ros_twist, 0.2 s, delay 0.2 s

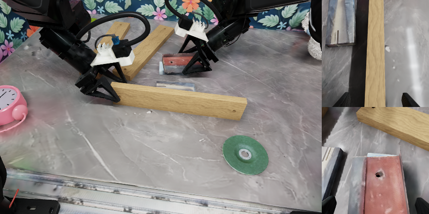R 447 -31 38, -8 74 -67, 99 11 0, 92. L 299 141 50, -6 -66 -74, -99 11 -2, 63. Camera -104 28 419, 69 1 -73, 4 -100 2

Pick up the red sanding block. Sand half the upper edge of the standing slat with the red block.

right_twist: {linear: {x: 0.000, y: -0.001, z: 0.003}, angular: {x: 0.00, y: 0.00, z: 0.00}}
right_gripper: {position: 0.093}
left_twist: {linear: {x: -0.002, y: 0.001, z: 0.000}, angular: {x: 0.00, y: 0.00, z: 0.00}}
left_gripper: {position: 0.062}
